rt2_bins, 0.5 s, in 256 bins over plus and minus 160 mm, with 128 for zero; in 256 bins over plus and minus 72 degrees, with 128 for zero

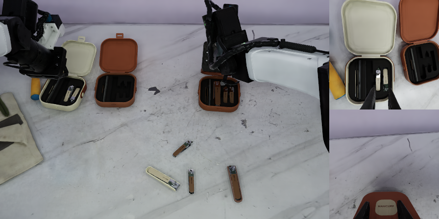R 494 -134 119, 74 -6 -67, -8 -100 0, 38. L 462 266 92, 41 -22 -89, -19 -97 15, 17. Camera -119 -3 724, 59 1 -80, 1 -100 -1

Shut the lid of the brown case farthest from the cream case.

0 109 129 92 130 145 128 150 128 128 128 128 128 128 210
